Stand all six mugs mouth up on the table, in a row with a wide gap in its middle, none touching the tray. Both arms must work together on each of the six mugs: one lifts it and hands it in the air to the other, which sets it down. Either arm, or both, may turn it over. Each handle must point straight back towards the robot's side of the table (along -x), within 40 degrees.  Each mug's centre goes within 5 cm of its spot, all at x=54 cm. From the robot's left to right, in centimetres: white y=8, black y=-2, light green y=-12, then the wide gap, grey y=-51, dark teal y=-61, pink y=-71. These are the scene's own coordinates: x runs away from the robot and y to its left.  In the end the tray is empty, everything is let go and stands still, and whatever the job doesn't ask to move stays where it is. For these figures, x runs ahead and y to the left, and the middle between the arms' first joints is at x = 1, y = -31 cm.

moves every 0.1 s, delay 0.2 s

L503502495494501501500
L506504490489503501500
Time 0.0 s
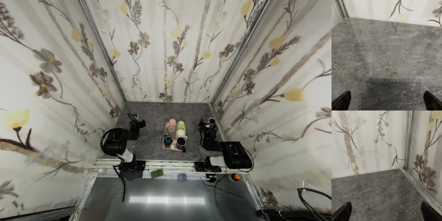C550 R601678374523500597597504477093 L436703386491543590599496512092

L515504490484507503500
L523501494481510504500
L539500496477517506500
L550500493473521508500
L562493492472524509500
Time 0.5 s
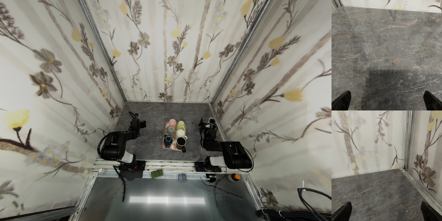C550 R601678374523500597597504477093 L440704384494555583600499508092

L568485492473525509500
L571483489473525509500
L571488484472525510500
L570493476470525511500
L569494470469525511500
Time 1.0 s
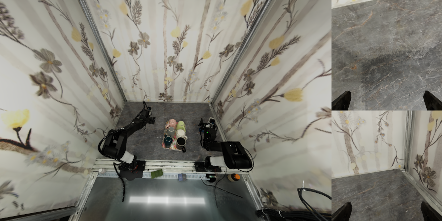C550 R601678374523500597597504477093 L468693387512574567597506475092

L568493470472525511500
L567492472474525511500
L560497475478524510500
L553501477481522509500
L543507481485518508500
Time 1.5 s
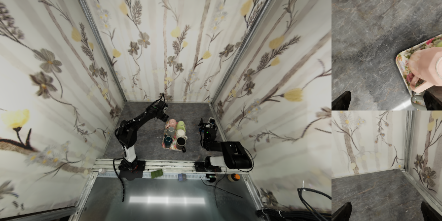C550 R601678374523500597597504477093 L501685385522589540582505444092

L538509486489516506500
L525513488492512505500
L514517488493508504500
L504514489494505504500
L502508493496503502500
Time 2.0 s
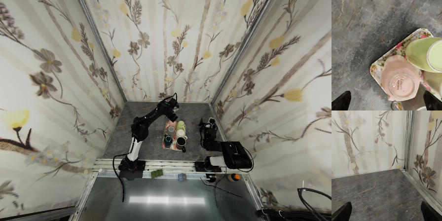C550 R601678374523500597597504477093 L520686382524594525569502428092

L502505494497502502500
L502503494497502501500
L502503495497502501500
L502503494497502501500
L502503495498502501500
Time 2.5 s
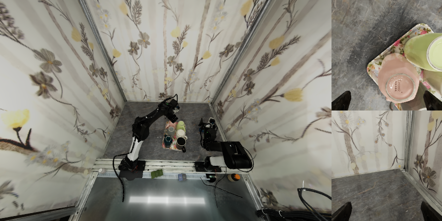C550 R601678374523500597597504477093 L520688381522595522568501427092

L501503496
L501501498
hold
hold
hold
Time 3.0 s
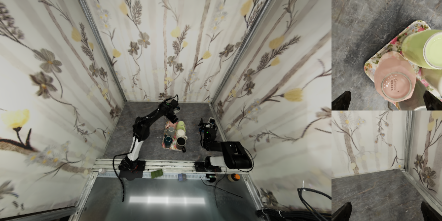C550 R601678374523500597597504477093 L521689380522595520567500425092

hold
L506501497
L512503493
L516505498502500498500
L516508506505499496500
L510518511505498496500
L505529510504497497500
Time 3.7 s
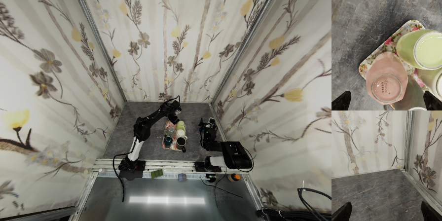C550 R601678374523500597597504477093 L524689378523595520564500424092

L499536505501497499500
L497535503501497500500
L496528502501497500500
L495524501500497501500
L496515503500497500500
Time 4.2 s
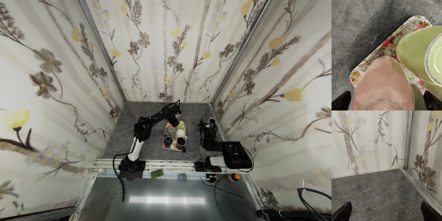C550 R601678374523500597597504477093 L525701378523595519564500423092

L497509504501497500500
L497507503501497500460
L497507502500497501460
L496507501500497500460
L496507501500497500460
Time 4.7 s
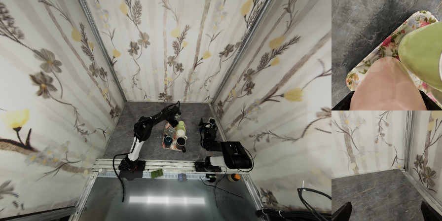C550 R601678374523500597597504477093 L524704378523595519564500423077

L496507501500497501460
R491506503498495505494 L491502496497498503490
R483511506495489509494 L486496492494499505490
R474514509494484515491 L491477499495497498490
R468513512493481520493 L498458506496496492490
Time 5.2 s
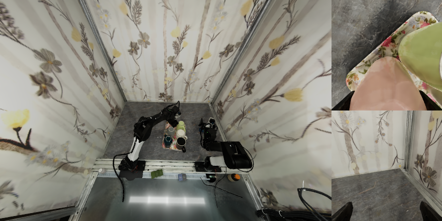C550 R600679374521501598598505479089 L524704378523595520565500424077

R463507514494479525490 L497447519497490482490
R459502516493477529494 L497440529499485473490
R457499515492476531491 L491446531498481469490
R455498514491475532494 L487447529498479466490
R454497512489475533491 L489444522497480464490
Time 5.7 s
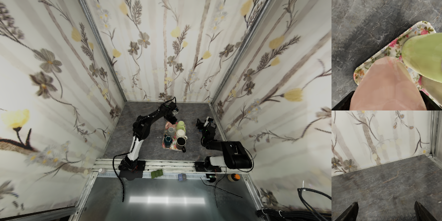C550 R589683378497511599596529500074 L520699382530594514572487432077

R455496510488475532494 L494441517497481463490
R456491508487475532491 L501436513496483461490
R456487507487474531493 L504433509496484461490
R458483506487474531491 L508428505495485460490
R460481505487474530494 L511424502495486460490
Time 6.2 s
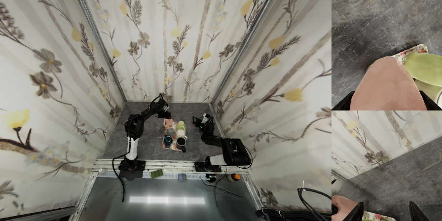C550 R573681382463514592575563520059 L510694389553584514581455463077

R462477503486475530491 L514419502496487459490
R463473502486475529493 L516416502497487459490
R464468501486475529493 L516416502497488459490
R464466501486474528500 L515415503497488459490
R466464500485475527500 L513420501496489460490
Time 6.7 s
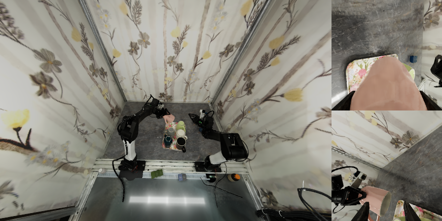C550 R560674385434508575539589525045 L509684389574564518566425494077

R466463499485475525500 L510424500496489461490
R467466498485477522500 L510431497496491464490
R470470498486479519500 L510435496497493467490
R474476499487483515500 L510439495500495471490
R476480501489486512500 L510441494502497475490
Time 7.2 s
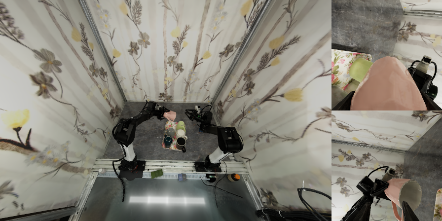C550 R549664387416497554504599512043 L511678389587542526536410527077

R478483501493489508500 L510443492505500480490
R479487501496492505500 L509446492508502483490
R486490501498495503500 L509446493512504487490
R492493501500497502500 L508446493514505489490
R496495503 L507446494515505490490
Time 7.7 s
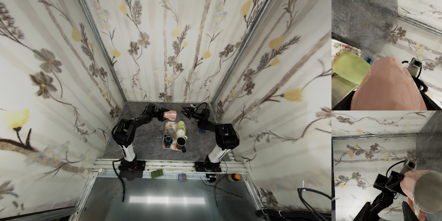C550 R541659387409491541490600499043 L512679388589533530517412545077

R497496503 L507447494516505491490
R497496503 L507447494517505491490
R497495503 L506448494517505491490
R497496502 L506452495516505492490
R498497501 L504463497513503494490
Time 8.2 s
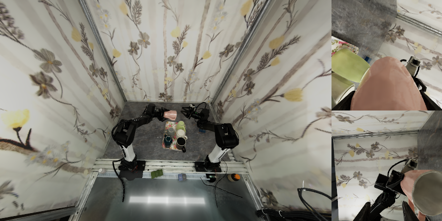C550 R540658387409491540489599498043 L512676387590530530515412545077

L503479501509502496490
L501492504505500498490
L500498505
L500501505
L499503504
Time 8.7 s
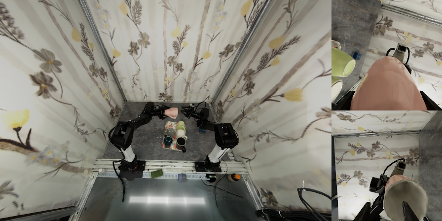C550 R540657387409490540489599499043 L514665385594520529510406532077

L499503504
L499504504
L499503504
L499503504
L499503503
L500503503
L500503502
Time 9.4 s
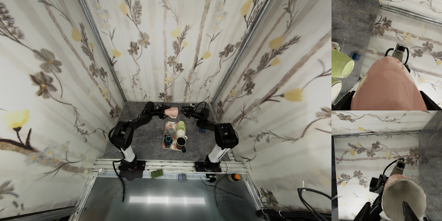C550 R540657387409490540489599499043 L514664386594519529510406531077

L500502502
hold
hold
hold
hold
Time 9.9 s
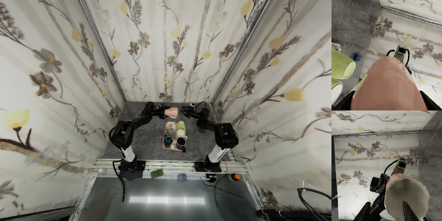C550 R540657387409490540489599499043 L514665386593520530510406532077

hold
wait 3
R493500505499502500500
R486501509498503500500
R476499508498503499500
R472500506499502499500
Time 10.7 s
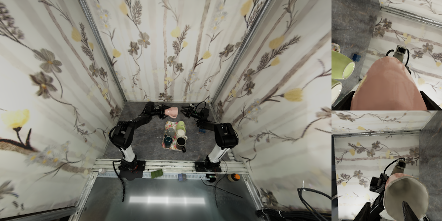C550 R538657388408490539489599499043 L514665387593520530510406532077

R475500504499502499500
R480501503500501499500
R491503504499503499460
R498503505499503499460
R502503506499504499480
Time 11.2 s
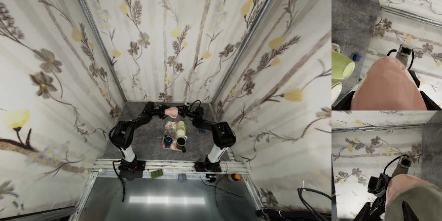C550 R527655387407490535489599500031 L514665387593520530510406532077

R503502505498503500492
R502503505498503500493
R503503505497503500493
R503503505497503500493 L500501500502500501515
R502503505497503500493 L500502500502500501515
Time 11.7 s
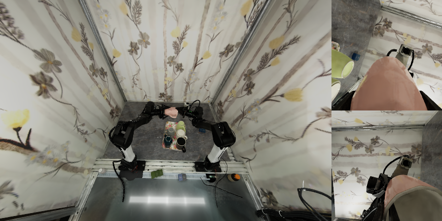C550 R526655387407490535490599501007 L514665386593520530509406534077

R502502505497503500493 L499501500502500501514
R502497501 L499503499
R501495499 L499503499497499500500
R501495498504500501493 L500503499496499500500
R509501495501497499493 L491500493496502500500
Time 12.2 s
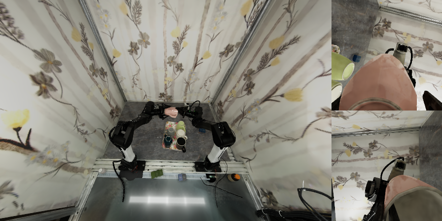C550 R527657389408492539490599496007 L514664387593519530510405529091

R517508493499495498493 L482498487495505499500
R527520499496497492493 L466507487493502504500
R535530506495500487493 L450516490491497508500
R533535508495501482493 L460529481492498518500
R528528507498500479493 L480546468491502526500
R524516505502497477493 L501555453491508533500
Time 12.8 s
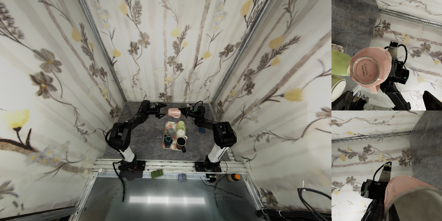C550 R536665392409502542498599489007 L503661387592521532512405528091

R523506505506496477493 L509552447493511537500
R527504505506496475493 L508544445496513540500
R531507504505496473493 L503539446497514541500
R536510504503495469493 L497536446497514542500
R540515504501494467493 L492535445496513543500
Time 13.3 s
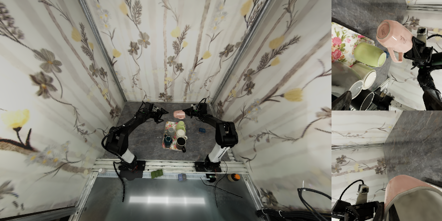C550 R548675398417531546527595485007 L507671374582552524547415524091

R547520505498493465493 L487533444496513543500
R552522504496492464493 L483530444497513543500
R559518504496490463493 L479529445497514543500
R563512504496489463493 L477529447497514543500
R566507505496488463493 L477529451496514542500
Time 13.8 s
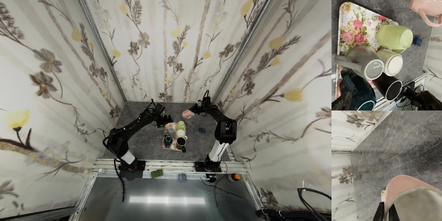C550 R567681406439564546566573486007 L512675356557581515581442505091

R567506505495489463493 L477532456496513542500
R562506505494489465493 L478533462496512539500
R558506505494490466493 L478531466496511536500
R550506507495491469493 L480529473497509531500
R545504509497491471493 L482527478498508527500
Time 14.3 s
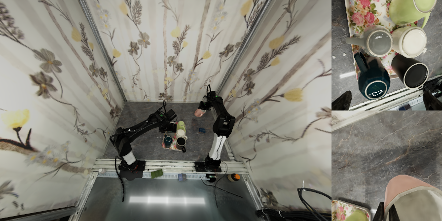C550 R594684415474588541594533491007 L515679341528595511595474484091

R532507514500493479493 L481527481497506523500
R523509518504494485493 L479527483495504520500
R512519511502495493493 L477523486495502517500
R505527506500496497493 L476519488495500515500
R501529500498498499493 L476518489495500515500
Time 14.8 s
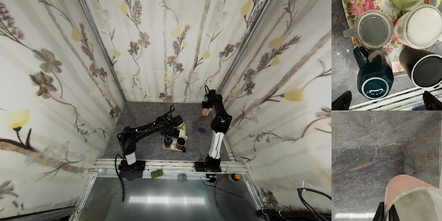C550 R608688420498593538600503498007 L517684336514598511596489473091

R500528496496499501493 L476518489495500515500
R500516499 L476518488494500515500
R499506501 L476518488494500514500
R499503501 L478516489494500513500
R499503499 L481511490496500510500
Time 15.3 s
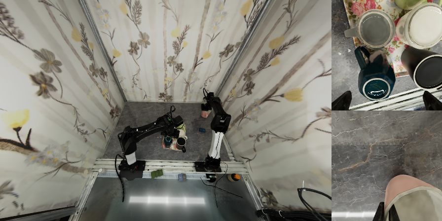C550 R608697420499594535600501499007 L516685336511599511596492473091

R499503499 L486506493497500507500
R499503499 L491503495498500504500
R499503499 L495500498
R499503499 L498500499
R499503498
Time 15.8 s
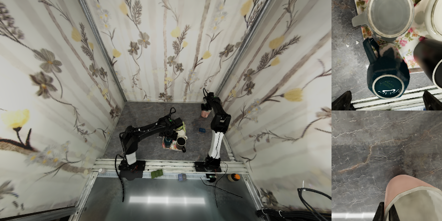C550 R609697421499594535600501500007 L512689333501600507596500473091

R499503498
R500503497
R499503497
R499503497499500500533 L507504503502499497500
R499503497499500500533 L514510505503499494500
R499502497499500500523 L514520505503499494500
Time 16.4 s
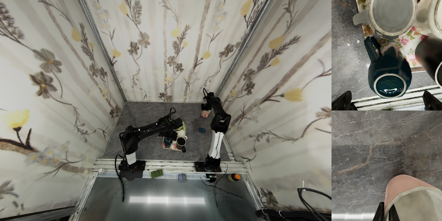C550 R609697421499593536600501500012 L511689333501600506596501473091

R499496499 L514526505503500494500
R499495500 L510530502502499496500
R499495500 L507531501502499498500
R499495500 L504527500501499499500
R499495500 L502523500500499500500
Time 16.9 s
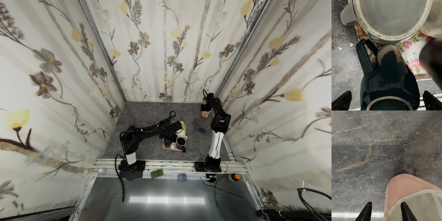C550 R609699420499594534600501500039 L511699333501600507596501472091

R499495500 L504513502
R500495500 L506506503
R500495500 L505502503501498498460
R499495500 L504502502501498499460
R500495500 L502502502501498499460
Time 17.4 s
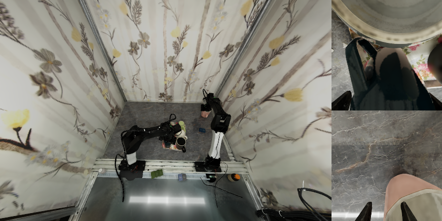C550 R609699420499594534600501500039 L511705332500600506596501472085

R500496500 L503502502501499499460
R500496500 L503502501501499499460
R499490495499500500500 L496493498499499502490
R499485490497500501500 L490484494498499505490
R499478487497500501500 L490462499503503502490
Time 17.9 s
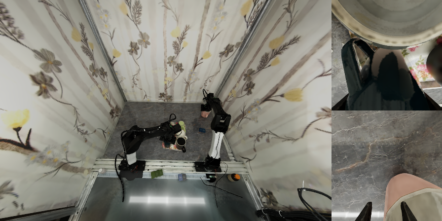C550 R609699420499594534600501500039 L511705332500600506596501473080

R499476485497500501500 L492441506510507498490
R493470481497501505500 L488426509518514494490
R487466480498502509500 L485417510525521490490
R478473477496504515500 L482423508528527489490
R470482474493507519500 L480436507529530491490
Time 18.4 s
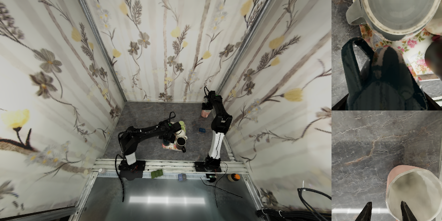C550 R608689416498594533600502500039 L509695333501599513595503468080

R464492474490509522500 L481455509530531494490
R459498475488510524500 L489463514531532494490
R455498476487510525500 L503463522533532491490
R451496476487510526500 L515459529535532487490
R447493476486509527500 L525455538537531485490
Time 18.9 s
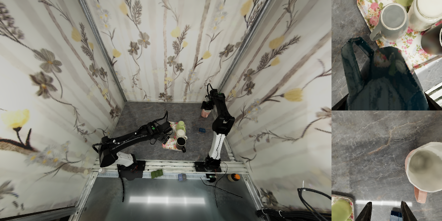C550 R599681409482594529597522491039 L499680332518592536579508439080

R447492476486510527500 L531451543538531483490
R445493476484509527500 L537444546540531482490
R444493477483509527500 L541438547542532480490
R444491478483508527500 L541429547545532479490
R444490478482508527500 L541421547547531478490
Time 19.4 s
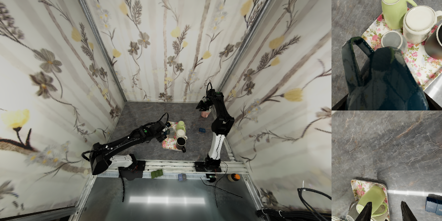C550 R582675402459588522586546477039 L501679342538578550555524420080

R445488478482508526500 L539416544550531479490
R446486479481507526500 L538414542552531479490
R447486481481507526500 L535419535553531481490
R449485483481507527500 L531421530554531482490
R453486484480506526500 L527423522555532482490
